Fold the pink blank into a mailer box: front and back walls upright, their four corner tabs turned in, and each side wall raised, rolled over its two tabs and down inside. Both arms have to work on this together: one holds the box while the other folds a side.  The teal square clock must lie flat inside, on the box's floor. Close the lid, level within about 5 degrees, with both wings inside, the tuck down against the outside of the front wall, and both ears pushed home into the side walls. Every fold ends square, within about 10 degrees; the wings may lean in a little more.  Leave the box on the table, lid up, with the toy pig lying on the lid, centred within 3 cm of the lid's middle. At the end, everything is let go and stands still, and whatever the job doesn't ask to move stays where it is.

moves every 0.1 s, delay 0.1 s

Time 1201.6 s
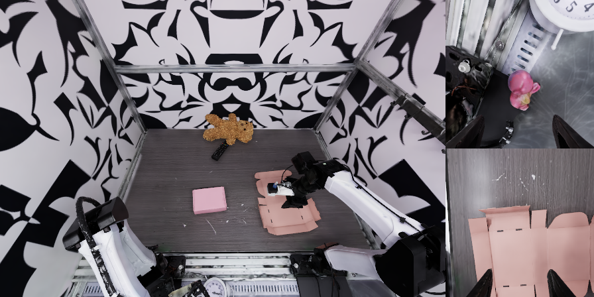C551 R564664319467594498500502600060 L463683241500599514542513410075

R521494491492503491500 L506500501501498497500
R521492496494504492500 L505500501501499497500
R518492497495503493500 L503500501
R515495495495502494500
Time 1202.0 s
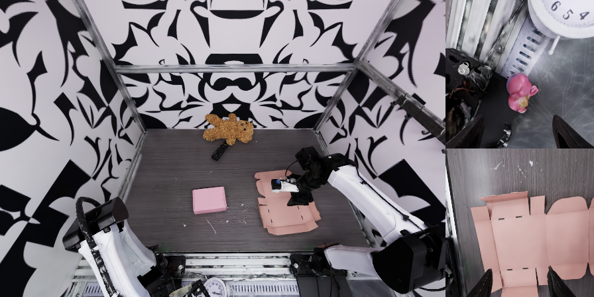C551 R570660320474596497505505600060 L464683241503599515543512411075

R514496495495502494500
R513497495495502495500
R513496496496502495500
R512496496496502495500
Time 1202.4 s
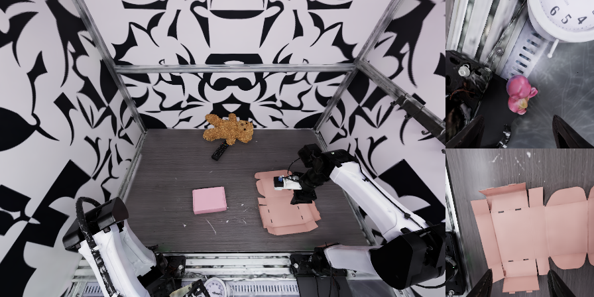C551 R572658321477597495507506600060 L464683241504599515544512411075

R510498496496501496500
R508500495496501497500
R507502494497500498500
R505502494497500498500
